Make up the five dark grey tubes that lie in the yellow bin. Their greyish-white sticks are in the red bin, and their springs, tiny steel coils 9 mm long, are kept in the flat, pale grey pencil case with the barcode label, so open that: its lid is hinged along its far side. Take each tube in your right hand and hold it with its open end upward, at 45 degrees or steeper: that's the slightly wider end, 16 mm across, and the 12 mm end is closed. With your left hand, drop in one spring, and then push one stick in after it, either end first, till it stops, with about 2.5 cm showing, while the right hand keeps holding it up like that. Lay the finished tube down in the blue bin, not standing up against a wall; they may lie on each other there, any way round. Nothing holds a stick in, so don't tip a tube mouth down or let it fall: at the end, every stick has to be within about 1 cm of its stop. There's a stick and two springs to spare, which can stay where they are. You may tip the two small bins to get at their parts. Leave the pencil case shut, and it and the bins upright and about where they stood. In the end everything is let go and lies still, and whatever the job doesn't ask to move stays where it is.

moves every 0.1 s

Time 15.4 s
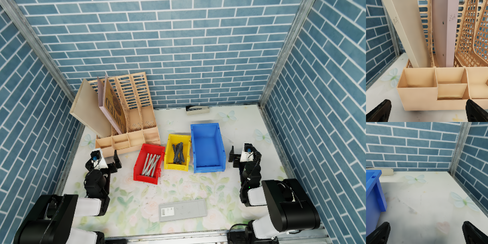C552 R567694365514517598599491487089 L403691357477515596597503523089

R493499500495496498500 L507500497498503503500
R487497500491493497500 L513500493496506506500
R479483500489489495500 L522498487494510510500
R473472501487485493500 L527497481492513513500
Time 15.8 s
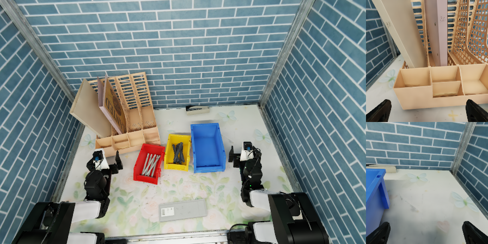C552 R565692364512521597599489490089 L406689356480515597598506520089

R474480499487486494500 L523501483491511512500
R471489496484485493500 L524506482490511513500
R468497493481483492500 L526512479488511515500
R471496494484485493500 L523513481489510514500
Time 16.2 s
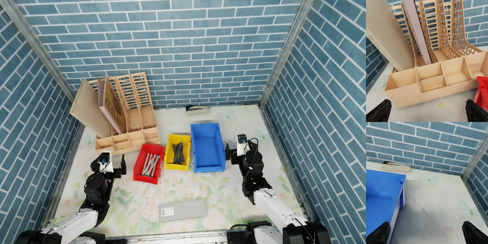C552 R557682364500529596598482505089 L414685351490518598598517507089

R468489493488483492500 L524513478490511515500
R464491491487482491500 L527516475490512517500
R471495491489485493500 L521516479491509514500
R470495489490484493500 L521516478492510514500
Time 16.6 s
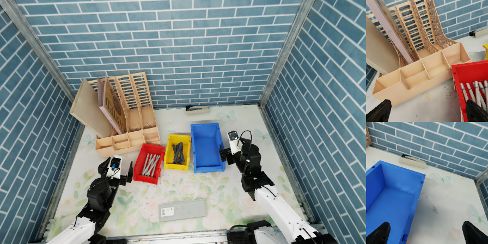C552 R548679362487541590594476524089 L426685345504523597595530490089

R469498487490482493500 L522518477491510516500
R472497489492485494500 L517516481493508513500
R470498488492483494500 L521512479494510514500
R468503485490481493500 L522510479494510515500
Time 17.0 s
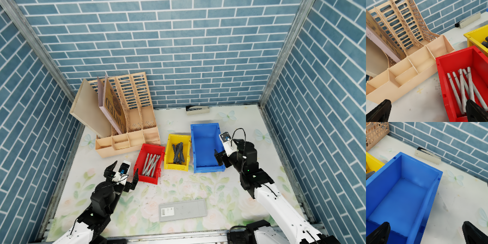C552 R540680358477550583587473540089 L434688339513529595589539476089

R463506480488477492500 L529510473494514517472
R461508477488476492500 L530509471495515517472
R473506482491482494500 L516505482496509513485
R474508479491482494500 L515504482497509513484
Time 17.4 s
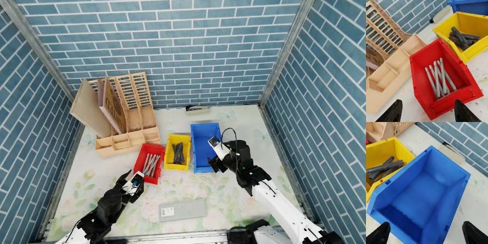C552 R531683352466561571575472560089 L444692330525537590577549459058

R473508477491480494500 L517503480497510514484
R468510471491476494495 L525504473497515515492
R468512467490475494495 L526503471496516515500
R472516464489475494500 L521506472496515516500
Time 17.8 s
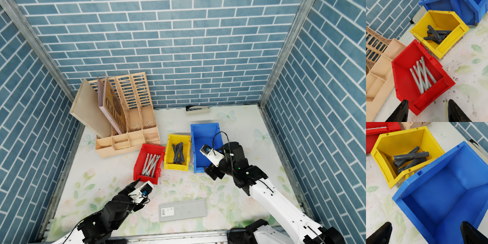C552 R524687345459569559562474574084 L452694322534544583563555445046

R475519462489476495500 L519509472496514517500
R481515469491481496500 L512507480497510514500
R482515467491480497500 L512508478497510513500
R481519463490478496500 L514507475497512513500
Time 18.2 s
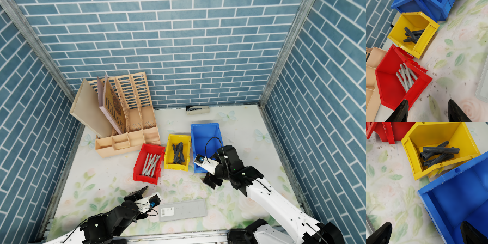C552 R519693336453577544545478587084 L459698313539554575545559433046

R485515469491482497500 L512502481498509509500
R486518464490481497500 L512503479498510509500
R487520460490480497500 L512505477498510510500
R488517465491482498500 L511503480498509508500
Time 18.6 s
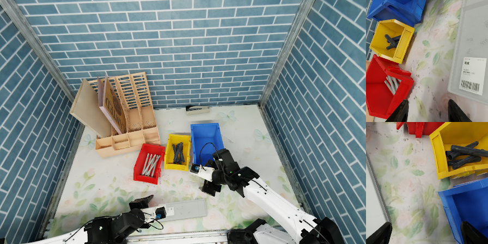C552 R515698326449582528526483595084 L465701304544562564525560424046

R490519463490482498500 L512503480498509507500
R492518464490483498500 L510504482498508506500
R492518463490482498500 L512503480497509506500
R493517464491484498500 L510501486498506504500
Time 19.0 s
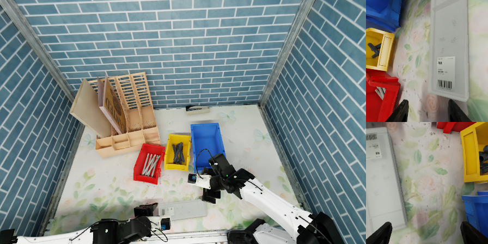C552 R513702318449585515511489599084 L468705297545569558511560420046

R494514469492486499500 L507498492498503502500
R495511472493488499500 L505497495
R496509476493490499500 L505496496499501500500
R496508478494491500500 L505496496
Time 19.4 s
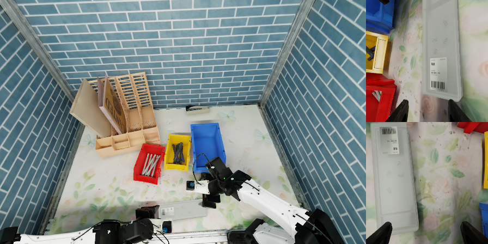C552 R511705314449586508502492600084 L469706296544570556508559420046

R497508480494492500500 L505495497499501500500
R498508480494493499500 L504494498
R498508481493493499500 L504494499
R499508481493494499500 L504494500
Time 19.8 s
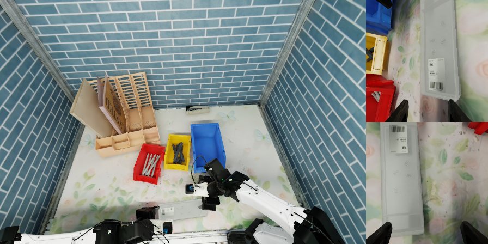C552 R511706311450586504497493600084 L469706295544571555506559419046

R500507483494495499500 L503495500
R500505485495496500500 L503494500
R500503487495496500500 L503495500
R500502488495497500500 L502497500
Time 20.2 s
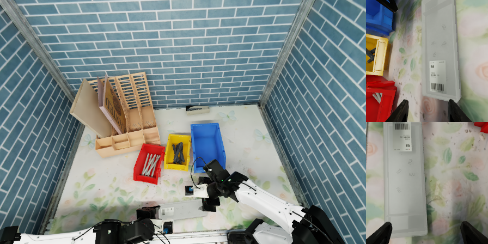C552 R511707310450587502495495600084 L470705295545571555507559419046

R500502488495497500500
R500502489495497500500
R500502490496498500500
R500501493497498500500
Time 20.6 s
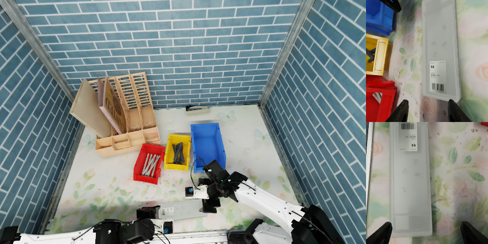C552 R511708307451587498493498600084 L470705295545571555507558419046

R500501496
hold
hold
hold
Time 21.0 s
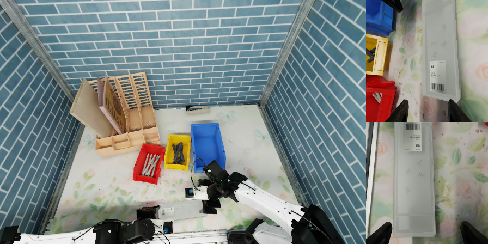C552 R511708307451587497492499600084 L470705295545571555507558419046

hold
R498503497503500502500 L505499499501498498500
R496506492505500504500 L509499499502497496500
R497510491504500503500 L512501497502497496500
R496509496503501502500 L513501499502496496500
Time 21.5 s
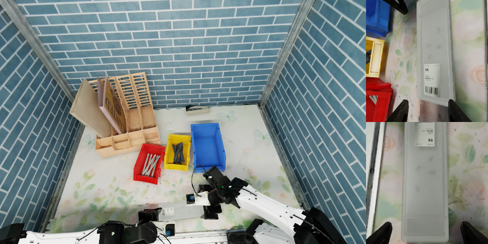C552 R512712302450587495489499599084 L472707293544571554506558419046

R496508503503502501500 L512501499502496496500
R497508503502502501500 L511499500502496496500
R498508502 L509498500502497496500
R498505504502502500500 L507496502502497496500
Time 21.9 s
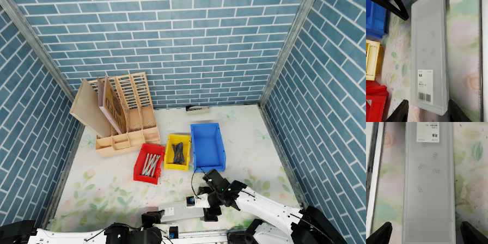C552 R511715301450586495489499599084 L474709291544571554507558419046

R498503504 L506498502502498497500
R498503505502502500500 L506500501502498498500
R499504504 L506502499
R499504504 L505501500
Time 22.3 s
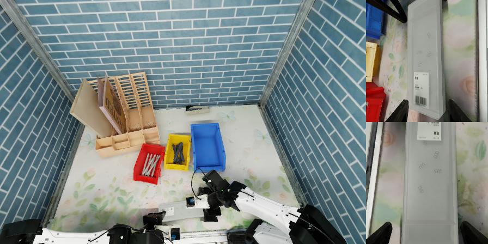C552 R511716300450586495488500599084 L476710290544572554507557418046

R499503505 L504498502502498498500
R499501505 L503496504502498498500
R499500505 L502496504502498498500
R499500505 L502497504502498498500
